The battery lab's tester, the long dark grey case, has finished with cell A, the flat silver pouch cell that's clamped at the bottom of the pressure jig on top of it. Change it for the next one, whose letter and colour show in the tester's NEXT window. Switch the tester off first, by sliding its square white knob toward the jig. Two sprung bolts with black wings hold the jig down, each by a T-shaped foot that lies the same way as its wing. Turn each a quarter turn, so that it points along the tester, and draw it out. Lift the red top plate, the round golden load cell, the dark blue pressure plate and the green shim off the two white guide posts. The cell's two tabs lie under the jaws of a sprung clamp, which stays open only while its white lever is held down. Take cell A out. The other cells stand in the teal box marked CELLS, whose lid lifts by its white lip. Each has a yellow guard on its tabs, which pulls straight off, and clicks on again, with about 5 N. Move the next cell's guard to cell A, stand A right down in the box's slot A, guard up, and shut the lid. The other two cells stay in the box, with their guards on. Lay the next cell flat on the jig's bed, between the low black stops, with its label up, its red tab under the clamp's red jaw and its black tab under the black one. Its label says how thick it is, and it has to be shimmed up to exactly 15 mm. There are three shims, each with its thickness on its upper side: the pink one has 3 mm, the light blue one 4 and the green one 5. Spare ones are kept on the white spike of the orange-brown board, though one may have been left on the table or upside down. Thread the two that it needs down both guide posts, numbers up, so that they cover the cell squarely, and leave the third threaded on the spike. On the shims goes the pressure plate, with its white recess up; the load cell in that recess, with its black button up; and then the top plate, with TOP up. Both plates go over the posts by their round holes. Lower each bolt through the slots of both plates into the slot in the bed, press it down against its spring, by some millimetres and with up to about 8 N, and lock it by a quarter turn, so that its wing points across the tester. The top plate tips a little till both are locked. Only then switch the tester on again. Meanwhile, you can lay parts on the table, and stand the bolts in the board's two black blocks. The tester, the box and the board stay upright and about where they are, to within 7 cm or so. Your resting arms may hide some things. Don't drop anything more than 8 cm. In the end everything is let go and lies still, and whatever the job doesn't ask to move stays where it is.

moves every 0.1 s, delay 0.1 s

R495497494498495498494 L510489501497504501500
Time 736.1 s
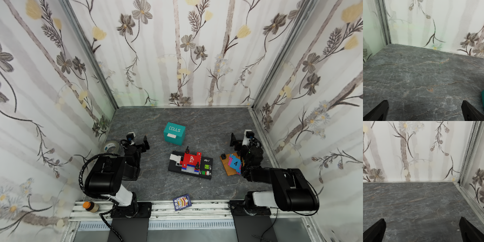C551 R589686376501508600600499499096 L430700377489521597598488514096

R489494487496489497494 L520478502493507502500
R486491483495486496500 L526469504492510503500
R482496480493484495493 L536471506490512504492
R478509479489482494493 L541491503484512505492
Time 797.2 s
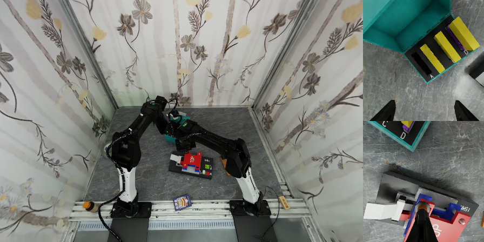C551 R507697356507598517598490517007 L473693392517596521549510414078

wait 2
R500500499500492501493
R500500499500484501493
R500500498501477502493
R500499497501473502493
R500500497501472502493
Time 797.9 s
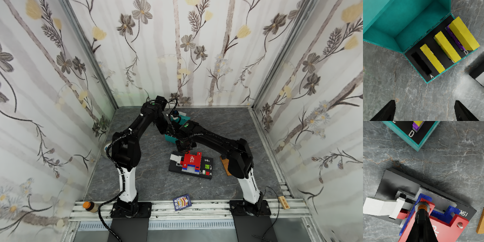C551 R507698355503598518595491531007 L473693392517596521549510414078

R501500498501471502493
R501500498501470502493
R502501498500470502493
R501501498500469501493
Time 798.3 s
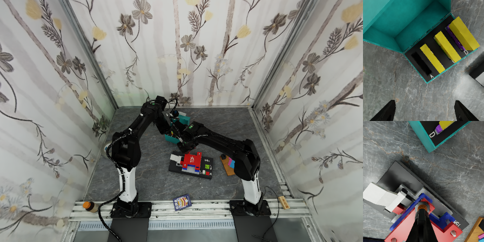C551 R507697355495598518583494555007 L473693392517596521549510414078

R501501498500469501493
R501501498500469501493
R502501499501470502493
R503501499500470502493
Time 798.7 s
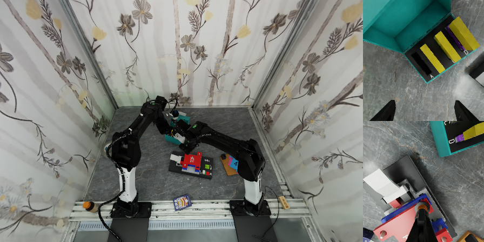C551 R508697355487598515562496578007 L473693392517596521549510414078

R502501500500470502493
R502501500500469501493
R501501500500469501493
R500500500500473501493
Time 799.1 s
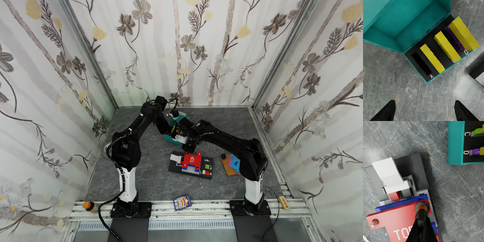C551 R508697355482598510541498591007 L473693392517596521549510414078

R499499501500478501493
R499497501500485500493
R498494501500491500493
R498496501500495500493
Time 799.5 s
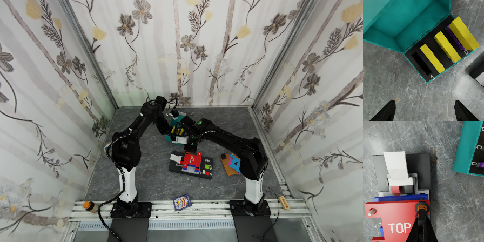C551 R509696355479598506522499598007 L473693392517596521549510414078

R498498502
R498500502
R498500502
R498500502
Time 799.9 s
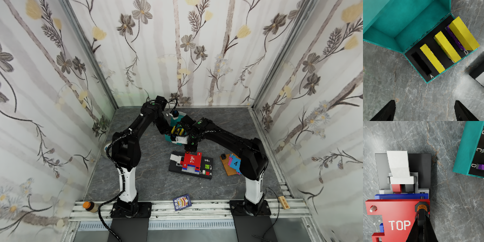C551 R509695355479598506520498598007 L473693392517596521549510414078

R498500502
R498501502
R499503502
R500505501
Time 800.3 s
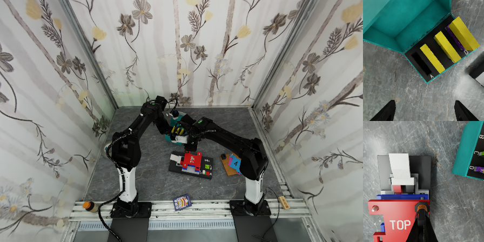C551 R508694355478597506519498598007 L473693392517596521549510414078

R501505501
R501503501
R501504501
R500503501
R501501500
R501498499
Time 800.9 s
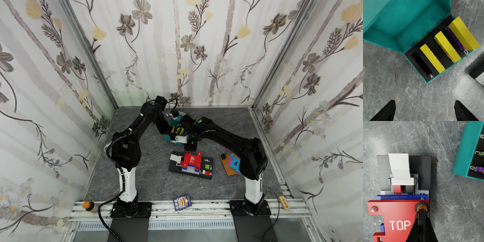C551 R508695355478597505519499598008 L473693392517596521549510414078

R501495499
R501492499
R501489499
R501487499
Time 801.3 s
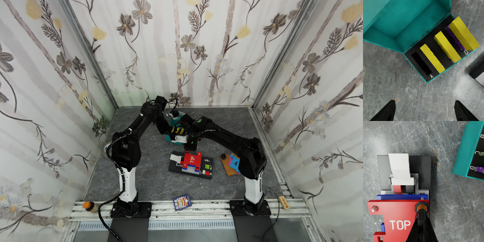C551 R508694355479598505519500598008 L473693392517596521549510414078

R501487499
R501488499
R501491499
R501492499
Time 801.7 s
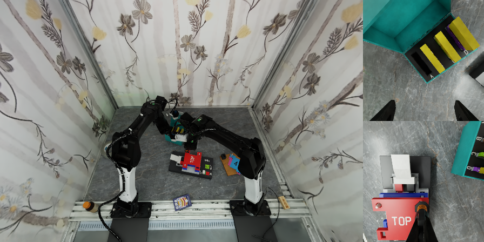C551 R508692355479598504519500598008 L473693392517596521549510414078

R501492499
R501492499
R501492499
R501492499
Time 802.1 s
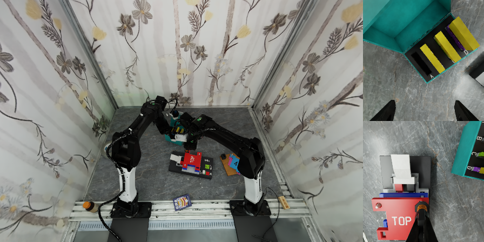C551 R508692355479598504519500598008 L473693392517596521549510414078

R501493499
R501494499
R501495499
R501495499
R501495499
R500495499
R501495499
R501495499
R501495500
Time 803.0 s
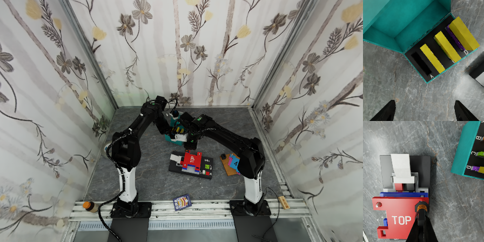C551 R508691355479598504519500598008 L473693392517596521549510414078

R501496500
hold
hold
hold
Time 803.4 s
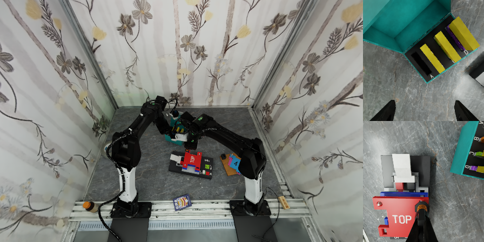C551 R508690355479598505519499598008 L473693392517596521549510414078

hold
R500505500
R500509500
R500509500
R501510500
R502510500
R502507500
R502503499
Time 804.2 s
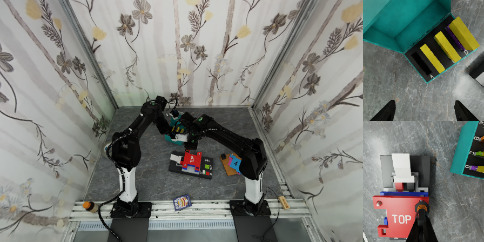C551 R509691355479598506519499598008 L473693392517596521549510414078

R500500500
R500499500
R499502501
R499504501
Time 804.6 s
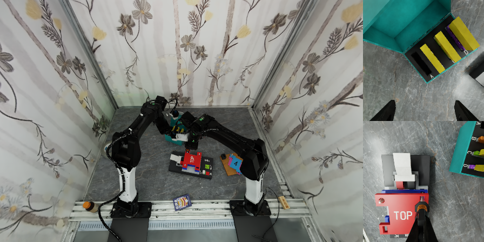C551 R509689355478597506519498598008 L473693392517596521549510414078

R500506501
R500507500
R499507501
R499507501
R499507501
R499507501
R499507501
R499507500
R499506500
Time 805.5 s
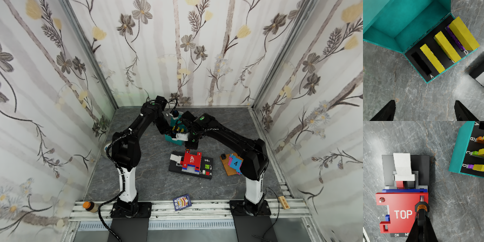C551 R509688355478597506519498598008 L473693392517596521549510414078

R499505500
R499504500
hold
hold
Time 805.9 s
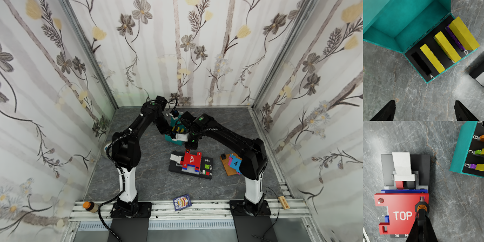C551 R509689355479598505519499598008 L473693392517596521549510414078

hold
R501497500
R502494500
R502491500
R502487499
R501485499
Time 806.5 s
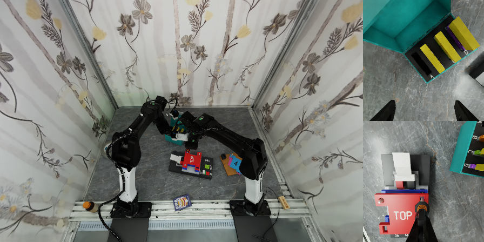C551 R509688355478597505520499598008 L473693392517596521549510414078

R501486499
R502487499
R502488499
R503491499
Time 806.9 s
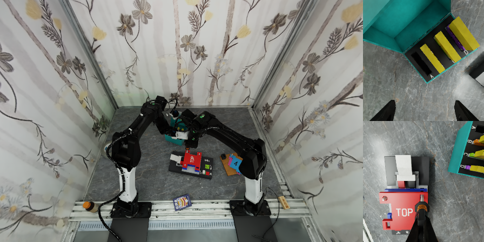C551 R508685355478597505519499598008 L473693392517596521549510414078

R503494499
R502496499
R502497500
R502496500
